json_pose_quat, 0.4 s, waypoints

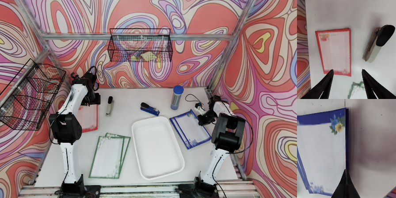R 384 -399 31, 11 19 -98, 33 -93 -15, 1. L 482 317 131, 20 18 -96, 18 -97 -14, 66. Camera -99 -41 883, 64 -1 -77, -1 -100 0
{"right": {"position": [0.384, -0.399, 0.031], "rotation": [0.086, -0.980, -0.164, -0.069], "gripper": 0.001}, "left": {"position": [0.482, 0.317, 0.131], "rotation": [0.082, -0.988, -0.083, -0.106], "gripper": 0.066}}

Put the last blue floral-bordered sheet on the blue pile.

{"right": {"position": [0.385, -0.403, 0.046], "rotation": [0.087, -0.980, -0.164, -0.068], "gripper": 0.046}, "left": {"position": [0.482, 0.317, 0.132], "gripper": 0.067}}
